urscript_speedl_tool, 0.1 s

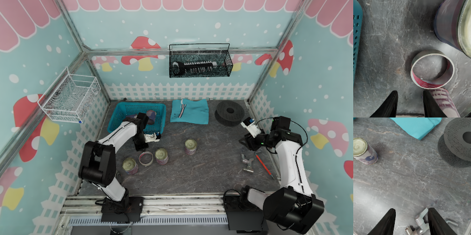R 356 673 387, -36 78 50, 81 0 58, 41. L -192 795 398, 0 100 1, 36 1 -93, 36. Camera 881, 1 79 62, 100 -1 0

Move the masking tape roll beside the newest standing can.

speedl(in_tool([0.000, 0.000, 0.000, 0.00, 0.00, 0.00]), a=5) # right
rq_move(142) # right
speedl(in_tool([-0.001, -0.001, 0.046, 0.00, 0.00, 0.00]), a=5) # left
rq_move(157) # left
